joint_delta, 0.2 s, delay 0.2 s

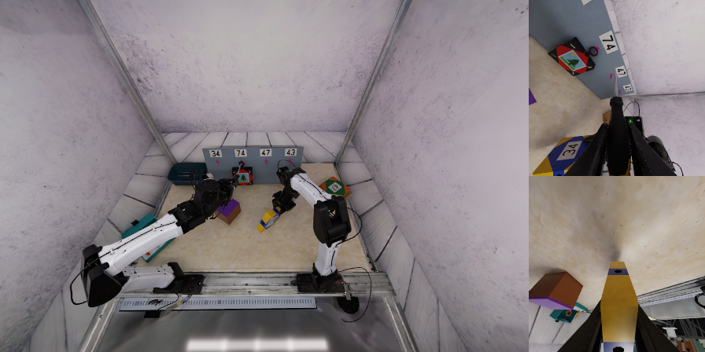R joints 21 106 87 -74 -21 69, 292 -133 131, -16 31 -94, -76 -65 -8, 30. L joints -45 69 59 -9 -20 -84, 323 62 319, 87 -39 -31, 17 -34 92, 25. Camera -142 -67 893, 66 0 -75, 0 -100 0

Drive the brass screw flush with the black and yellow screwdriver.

R380554520466318768470 L363593577447440351475
